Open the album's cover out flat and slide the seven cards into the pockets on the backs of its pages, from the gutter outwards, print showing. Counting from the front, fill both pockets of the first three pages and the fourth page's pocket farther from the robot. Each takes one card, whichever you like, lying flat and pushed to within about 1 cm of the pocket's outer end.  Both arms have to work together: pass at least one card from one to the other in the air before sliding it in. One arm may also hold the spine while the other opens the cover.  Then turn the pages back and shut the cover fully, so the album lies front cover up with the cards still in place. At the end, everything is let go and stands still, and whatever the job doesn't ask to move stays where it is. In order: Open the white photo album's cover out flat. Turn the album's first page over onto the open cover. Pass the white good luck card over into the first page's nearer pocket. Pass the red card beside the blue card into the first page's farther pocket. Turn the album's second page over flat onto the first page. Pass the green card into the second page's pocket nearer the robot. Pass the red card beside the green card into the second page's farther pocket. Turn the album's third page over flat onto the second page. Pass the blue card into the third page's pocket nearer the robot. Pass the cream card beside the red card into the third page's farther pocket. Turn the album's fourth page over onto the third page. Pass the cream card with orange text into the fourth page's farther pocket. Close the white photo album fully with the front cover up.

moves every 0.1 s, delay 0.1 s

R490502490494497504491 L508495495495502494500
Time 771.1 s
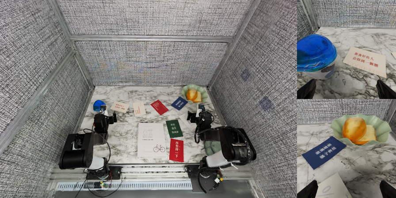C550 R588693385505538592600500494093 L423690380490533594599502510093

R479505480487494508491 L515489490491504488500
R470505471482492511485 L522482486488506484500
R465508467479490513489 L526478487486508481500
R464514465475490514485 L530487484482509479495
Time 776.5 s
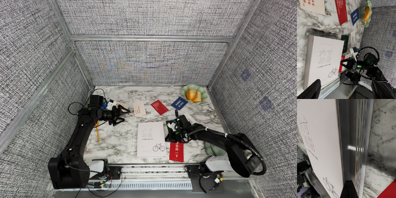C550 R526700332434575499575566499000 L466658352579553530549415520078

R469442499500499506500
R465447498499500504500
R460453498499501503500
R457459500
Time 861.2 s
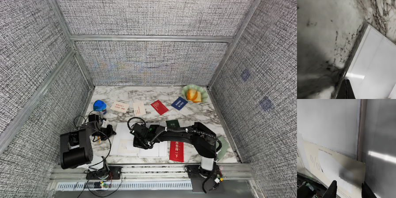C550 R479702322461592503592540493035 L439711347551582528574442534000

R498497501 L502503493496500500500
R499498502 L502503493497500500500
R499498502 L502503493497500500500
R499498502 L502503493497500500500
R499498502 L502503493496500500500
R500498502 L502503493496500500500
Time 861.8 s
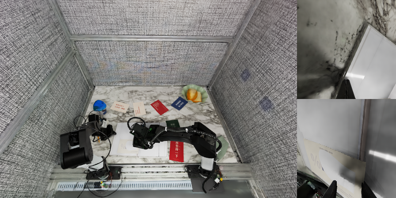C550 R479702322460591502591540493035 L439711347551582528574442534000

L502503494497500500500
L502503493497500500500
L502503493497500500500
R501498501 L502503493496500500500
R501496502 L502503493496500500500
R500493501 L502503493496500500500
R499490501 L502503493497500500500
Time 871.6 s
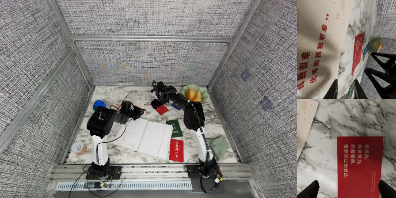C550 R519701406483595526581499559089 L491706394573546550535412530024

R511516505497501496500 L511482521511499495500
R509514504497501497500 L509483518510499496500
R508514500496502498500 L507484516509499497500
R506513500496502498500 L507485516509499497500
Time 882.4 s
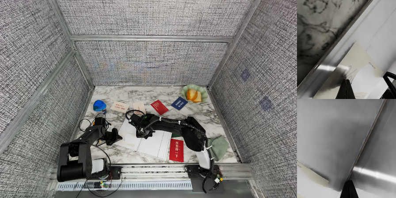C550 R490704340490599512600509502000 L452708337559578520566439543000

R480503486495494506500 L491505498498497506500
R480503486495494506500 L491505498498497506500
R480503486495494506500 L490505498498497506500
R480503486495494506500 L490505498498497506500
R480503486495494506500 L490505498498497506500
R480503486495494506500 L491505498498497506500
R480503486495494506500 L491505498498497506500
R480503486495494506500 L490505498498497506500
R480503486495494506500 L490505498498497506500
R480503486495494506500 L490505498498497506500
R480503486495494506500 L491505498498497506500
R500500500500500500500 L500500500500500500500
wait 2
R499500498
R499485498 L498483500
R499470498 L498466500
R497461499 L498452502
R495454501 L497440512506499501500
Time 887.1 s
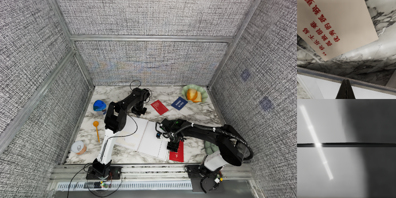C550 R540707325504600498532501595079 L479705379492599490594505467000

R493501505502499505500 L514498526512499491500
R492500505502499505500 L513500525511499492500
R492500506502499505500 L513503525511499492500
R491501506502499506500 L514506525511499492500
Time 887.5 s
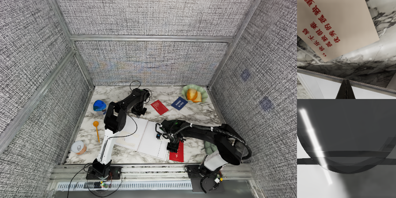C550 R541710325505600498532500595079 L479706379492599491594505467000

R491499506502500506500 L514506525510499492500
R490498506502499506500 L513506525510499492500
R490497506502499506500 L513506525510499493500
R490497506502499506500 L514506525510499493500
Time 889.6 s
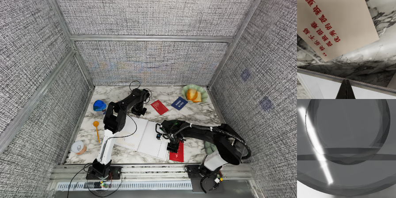C550 R541711325506600498532500595079 L479705378491599491594505467000

R498498501 L503469506502499497500
R496495502 L510474518507499494500
R496495502 L516481528511499491500
R496495502 L521488536514499489500
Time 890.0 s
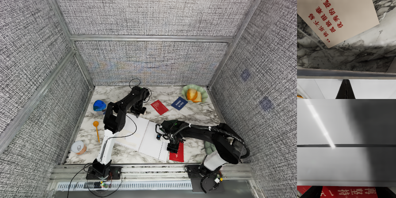C550 R542712325506600497532501595079 L478699376490599488594505467000

R497495502 L524490541516499487500
R497495502 L522492540515499488500
R497496502 L520493536514499489500
R497497502 L518496532513499490500
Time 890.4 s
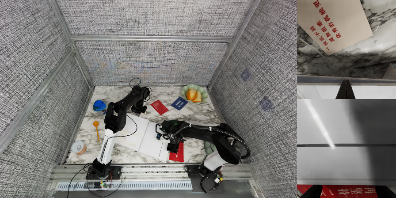C550 R541711325506600498532500595079 L480701380492599491594504467000

R498498501 L516499529512499491500
R498498501 L515501527511499491500
R498498501 L514504524510499492500
L514502523510499492500
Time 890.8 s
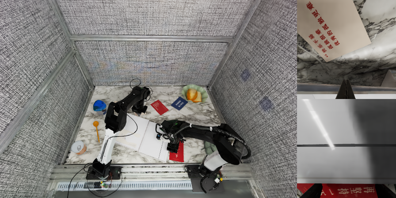C550 R541711325505600498532500595079 L481703381494600493594503467000

R497498503501500503500 L514501523510499492500
R497498504501500504500 L513500524510499492500
R495497506502500506500 L513500524510499492500
R497499504502500505500 L513501524510499492500
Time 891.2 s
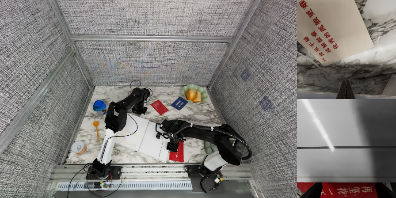C550 R540710326503600500533499595079 L481706381494600493594503467000

R498501502501500503500 L514502524510499492500
R500503499 L514501524510499492500
R502504498 L513498523509499492500
R502505497 L513495523509499492500
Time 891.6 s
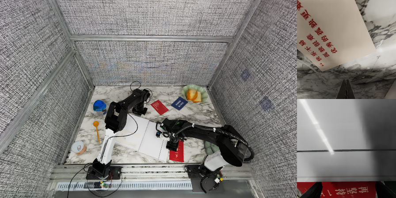C550 R539709328499600502533499594079 L481709382494600494594503467000

R502505497 L513493522509499492500
R503504497 L513493522509499493500
R503504497 L512493522509499493500
R502502499 L511493520508499493500
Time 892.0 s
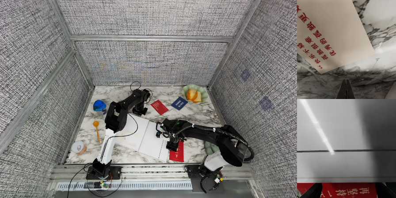C550 R539709327499600501533499594079 L482709383496600495594502467000

L509493518507499495500
L506493514506499496500
L503494510504499498500
L500497504
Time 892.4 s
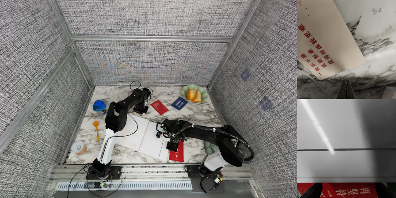C550 R539710327499600501533499594079 L485708387501600501594500467000

L499498501
hold
hold
hold
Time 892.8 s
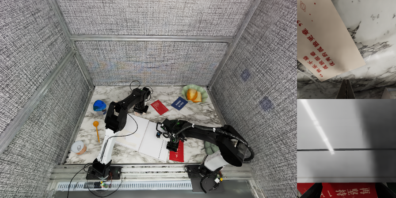C550 R539710327499600501533499594079 L485707387501600502594500467000

hold
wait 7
R496501501 L498500493
R491501501499499499500 L496499487
R488500503 L495499483
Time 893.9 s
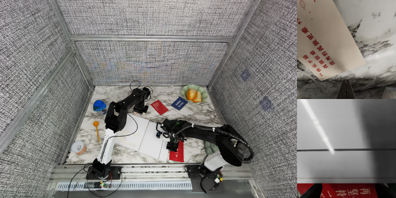C550 R539710327500600500533500594079 L484708386500600500595500468000

R486497505 L496493484
R486496505501498501500 L497487490504499498500
R487496504501497501500 L494486490504498498500
R487497505501495501500 L489490489502496499500
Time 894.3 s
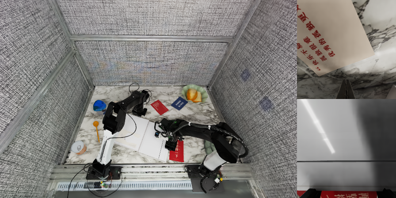C550 R537711328501600499532501595079 L482710381500600499595500469000

R486496507502493502500 L485492488502494499500
R485496509502491502500 L480494487501492499500
R485496510502490502500 L477494487501491499500
R485496510502489502500 L477494487501491499500
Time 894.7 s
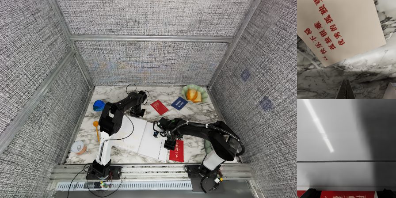C550 R535711330502600498526501597079 L476709378500600500597500476000

R485497510502489502500 L478494487501491499500
R485497510502489502500 L479494486501491499500
R485497510502489502500 L479494486501491500500
R485496510502489502500 L480495485501491500500
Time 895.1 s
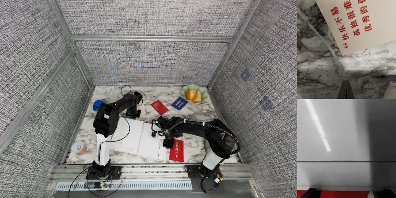C550 R533711332501600499518501598079 L470709375500600500599500484000

R485496510502489502500 L480495485501491500500
R486496509502490502500 L482496486501491499500
R487497508502490502500 L483496487501492499500
R489497506502492502500 L488496490501494499500
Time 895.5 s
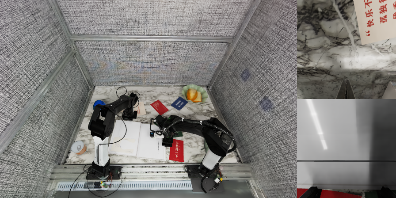C550 R530711334501600499509501600079 L464708372500600500600500493000

R490498505501494501500 L491496491501496499500
R491497504501496501500 L495496493
R492498504501497501500 L497496494
R500495502501497502500 L498492504
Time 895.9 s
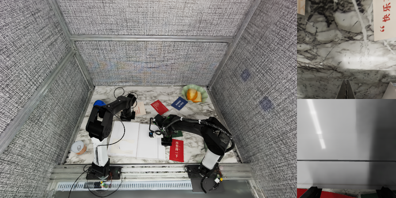C550 R529711335501600499505501600079 L462708370500600500600500497000

R507494502501498502500 L499489511
R507494501 L499489512
R509481500 L501478514
R509467499 L500471509
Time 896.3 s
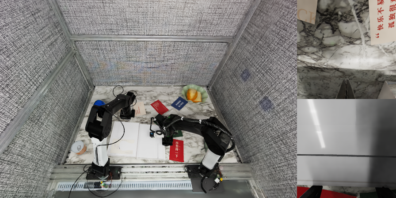C550 R530710336501600499503501600079 L461705373501600502600499499000

R507470498 L499478505
R503477498 L498490500497501501500
R501488498 L497503493495502502500
R501492497 L498505494496502502500
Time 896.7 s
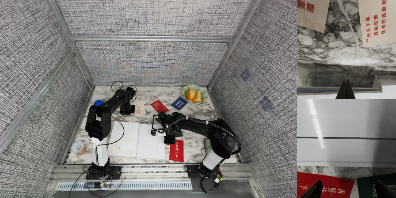C550 R532704336500600500502500600079 L462697377501600504600499500000

R500493499 L499505497497502501500
R499493500 L500505498
R498493500 L500504499
R498493501 L501502500
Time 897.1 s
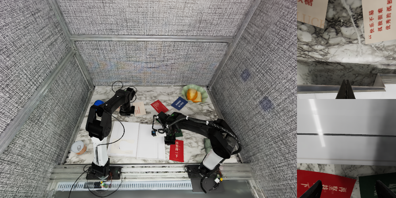C550 R533704335501600499502501600079 L461698375500600501600500499000

R498495501
R499498500
hold
hold
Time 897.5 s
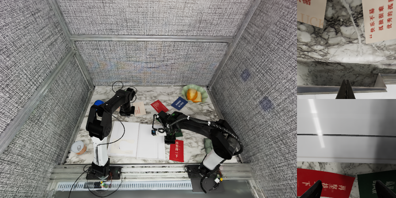C550 R532702335499600500502500600079 L461698375500600501600500498000

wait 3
R499493507501502500500 L506490505501498496514
R498485514501504501500 L512480510503496493506
R497481522502507502500 L517480512504493486500
R498482526501509501500 L517486510505490482500
R500490527500512501500 L518493508505488478506
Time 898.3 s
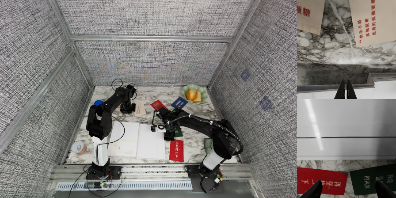C550 R531696340496600503506497600079 L465694378507600504600493500003

R499496529499513500500 L519492511507487476506
R499501531499515501505 L523488515509487475506
R498502533499516501505 L527483519511487474500
R497503535499516502505 L528482521512487473505
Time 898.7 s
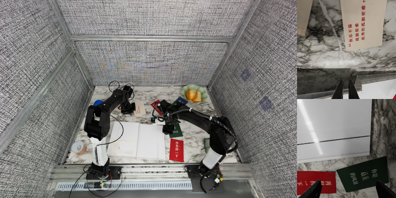C550 R530692351493600506517495598082 L469696380525596508596474511009

R496503536500516502500 L528483521511487473500
R495506536500516503500 L527482522511487472505
R495508536500516503500 L527480523512487472500
R495510538500517503500 L527478523513487472505
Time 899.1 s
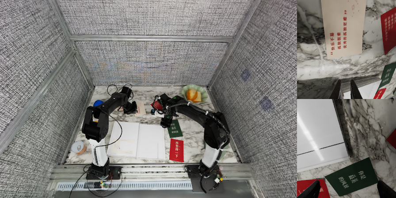C550 R528691362491599509531494595085 L476696384544588518586453520015

R495511539500517503500 L527476525513487472500
R495512539500517503505 L527473526514487472505
R494512539501517504505 L527472527514487471500
R494514540501517504500 L527471525515487471505
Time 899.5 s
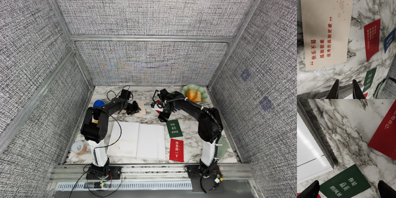C550 R527692375489599512547495588090 L483697390560574531568432528022

R494516541501517504500 L526470524515488471500
R493518542502517504500 L524470523516488471500
R493519541502517504500 L524470520516489471500
R494521540502517504500 L524480518514492476500
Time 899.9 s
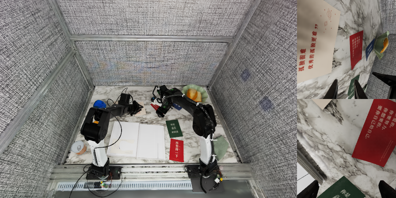C550 R525694385488598514558495581090 L487696395568558545550419530025

R494522541502518505500 L524490518511495482500
R495523540502517504500 L518502513509497488500
R496522536502516504500 L511506507507499492500
R496520530502513503500 L505506504507499494500
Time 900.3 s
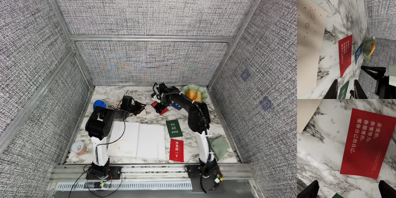C550 R524698396486597518569496572090 L493698399573545552536411528025

R497516521502510502500 L503501502506499495500
R498514519502509502500 L502499501506500496500
R498514519502508502500 L502498500505500497500
R499515520502508501500 L502499500505500497500
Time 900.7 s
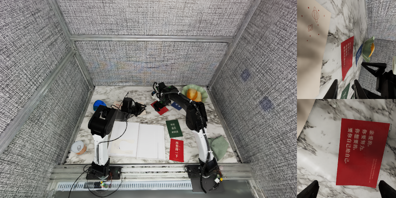C550 R522700400485597520575497567090 L493701400573542553534409526025

R499517519501507501500 L502501498504500498500
R500517517501507501500 L501501498503500498500
R500517516501507500500 L501501498503500498500
R501516516501507500500 L502501498503500498500
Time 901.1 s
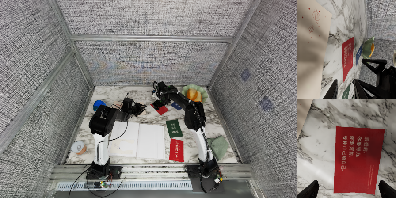C550 R522702404485596522577498563090 L494702400573542554533409525025

R500515515501506500500 L502500498503500498500
R502515512501505500500 L501499497503500498500
R503514509500504499500 L501498497503500498500
R503514508500504499500 L501497497503500498500
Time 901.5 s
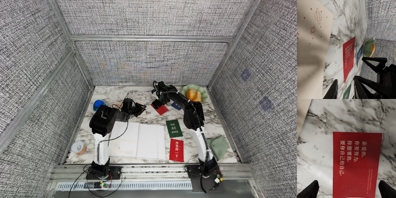C550 R521702406484596523579498561090 L494703400573541554533409525025

R503514507500504499500 L501497497503500498500
R503514506500503499500 L501497498503500498500
R502512506 L501497498
R501508505 L502496500
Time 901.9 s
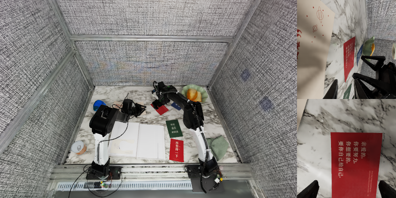C550 R521704407485596522580499560090 L493703400574541554533409524025

R501503504 L502497500
R500499503 L502498500
R500498501
hold
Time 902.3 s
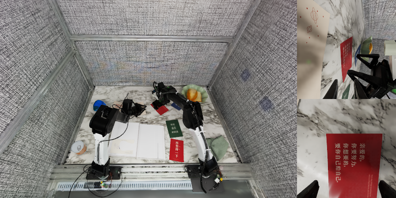C550 R522706408485596523581498559090 L494702400574538555531408522025

hold
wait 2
R501507500500501500500 L500502499
R501515500 L500502500499501501500
R501520500 L500502500
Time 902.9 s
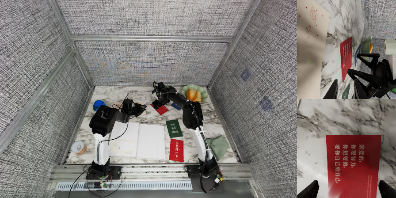C550 R521706408485596524581498559090 L494702400574538555531408522025

R501522499 L500502500
R501520498499501499500
R503521496498501499500
R503517496497500499500
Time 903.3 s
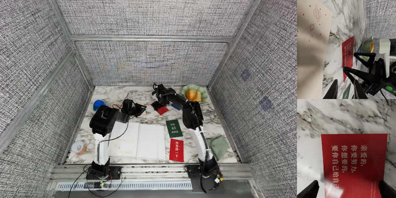C550 R522711408486596524581498558090 L494703399574540554532408523025

R502514496 L501497502
R501511497 L501497502
R501511496 L501497502
R502511497498500499495 L500498501
